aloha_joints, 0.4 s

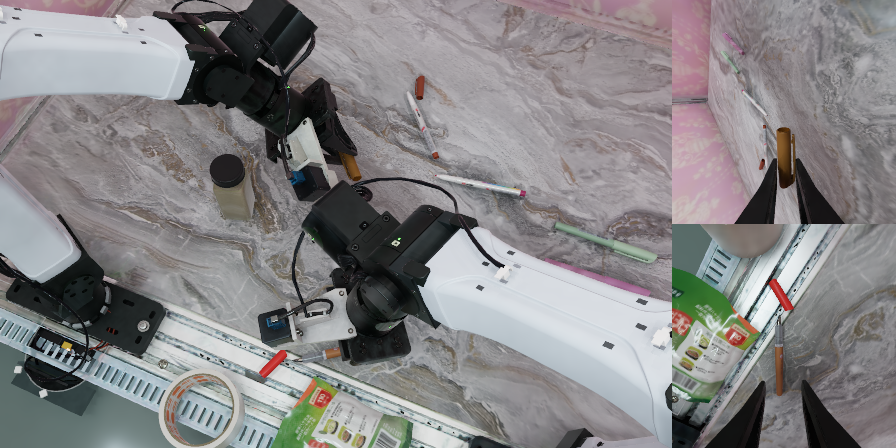R joints 68 88 54 -47 -11 -57, 77 -30 62, -12 21 -97, 82 57 2, 36. L joints -28 90 53 -20 29 111, 287 62 98, 19 -64 -74, -48 59 -64, 16. Camera -84 -78 703, 40 16 -90, 38 -93 0
[-0.481, 1.572, 0.919, -0.354, 0.504, 1.936, 0.18, 1.179, 1.533, 0.941, -0.814, -0.186, -0.989, 0.40]

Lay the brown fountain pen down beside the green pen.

[-0.481, 1.571, 0.919, -0.354, 0.504, 1.936, 0.00, 1.175, 1.549, 0.933, -0.806, -0.204, -1.000, 0.40]
